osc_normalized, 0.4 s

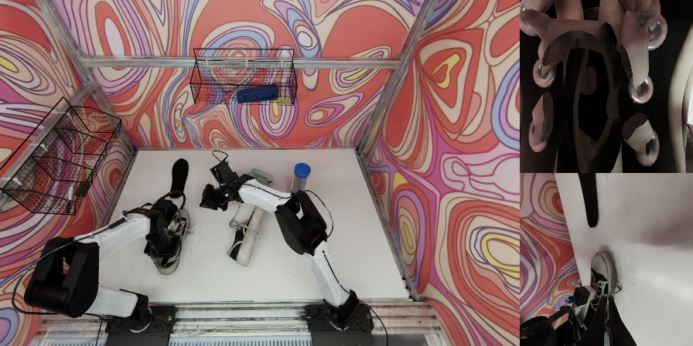R 360 152 97, 6 73 -68, -7 -67 -74, 3. L 194 264 26, -6 4 -100, -5 -100 -4, 7. Camera -118 -57 873, 63 -1 -78, -1 -100 0

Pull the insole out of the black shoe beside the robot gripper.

[0.020, 0.001, -0.007, 0.004, -0.007, 0.007, 0.94, 0.068, -0.063, -0.002, -0.006, 0.003, 0.003, 1.00]
